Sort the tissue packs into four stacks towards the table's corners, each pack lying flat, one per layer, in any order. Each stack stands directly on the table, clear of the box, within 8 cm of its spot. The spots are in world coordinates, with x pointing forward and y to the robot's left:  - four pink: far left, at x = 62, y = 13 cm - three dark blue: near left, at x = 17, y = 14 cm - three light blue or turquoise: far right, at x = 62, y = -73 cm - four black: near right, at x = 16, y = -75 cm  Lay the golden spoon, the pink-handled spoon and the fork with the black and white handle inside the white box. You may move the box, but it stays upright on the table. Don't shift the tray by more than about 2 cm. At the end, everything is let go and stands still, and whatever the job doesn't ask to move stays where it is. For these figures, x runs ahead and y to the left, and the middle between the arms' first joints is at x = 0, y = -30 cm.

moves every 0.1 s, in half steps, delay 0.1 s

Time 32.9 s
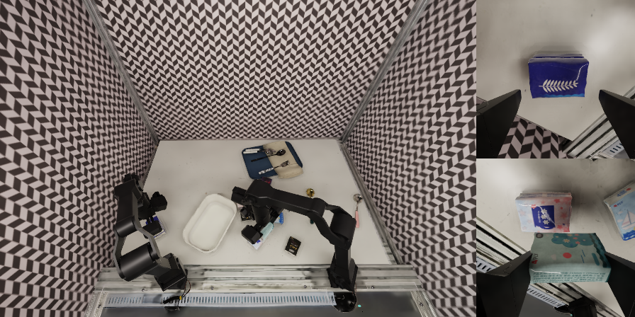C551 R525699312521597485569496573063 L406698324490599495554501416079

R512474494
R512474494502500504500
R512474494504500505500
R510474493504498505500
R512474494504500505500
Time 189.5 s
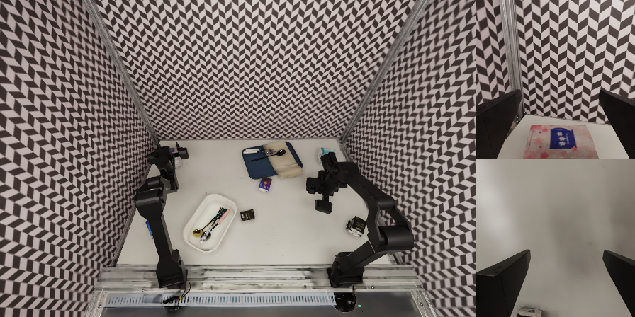C551 R582703351493599512528490596074 L409680418477496597597502523079

R298514502502462528500
R301512479498462528500
R314512459496464527500
R333510445494468523500
R357508438493472517500
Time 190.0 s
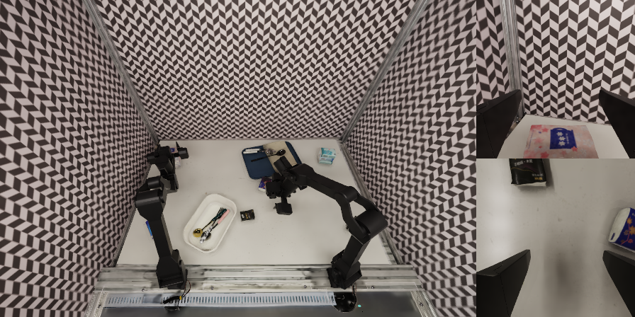C551 R533707348467594506498493600074 L409680418477496597597502523079

R386506439492478514500
R420506451495484511500
R455504470495490507500
R482502487
R497500498
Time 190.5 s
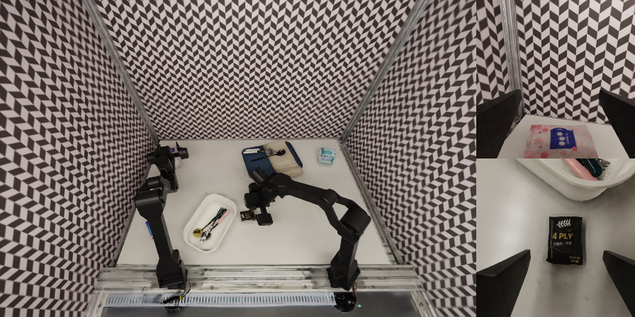C551 R512709337458591496484497599074 L409680418477496597597502523079

hold
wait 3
R496510499
R490520500
R487526501
R488526499
